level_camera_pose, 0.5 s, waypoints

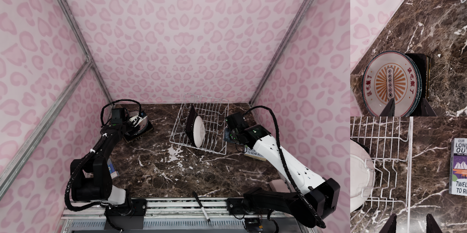R 295 671 413, 14 84 53, 97 -1 -24, 36. L -232 706 523, 24 70 67, 62 42 -66, 33. Camera 876, -1 77 64, 100 1 0
R574668353514584553597499476036 L442676381524570567562542434033

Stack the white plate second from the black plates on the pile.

R574667354514583553597499476036 L443676377526574561561537429035
